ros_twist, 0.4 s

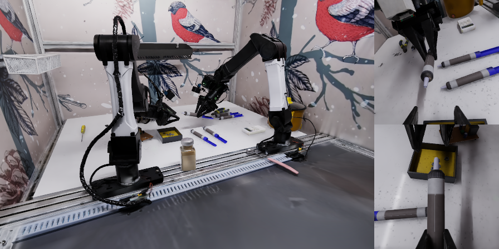R 301 -73 87, -8 74 -67, 99 11 0, 18. L 279 55 102, 13 -94 -33, -94 -1 -34, 40. Camera -511 336 390, 85 -37 -37, -40 -92 0

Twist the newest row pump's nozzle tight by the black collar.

right_twist: {linear: {x: 0.027, y: -0.131, z: -0.009}, angular: {x: -0.14, y: -0.02, z: -0.05}}
right_gripper: {position: 0.000}
left_twist: {linear: {x: -0.002, y: 0.005, z: 0.003}, angular: {x: -0.04, y: 0.29, z: 0.09}}
left_gripper: {position: 0.040}
